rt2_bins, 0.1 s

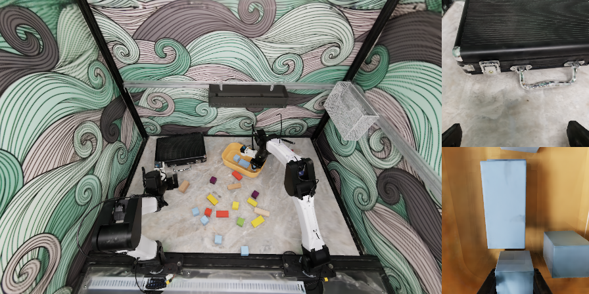R 482 -140 36, 9 16 -98, 86 -52 0, 29. L 377 335 78, 85 4 -53, 8 -100 5, 93. Camera -116 45 886, 66 1 -76, 2 -100 0

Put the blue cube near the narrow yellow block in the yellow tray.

0 128 128 128 128 128 128 255 128 128 128 128 128 128 0
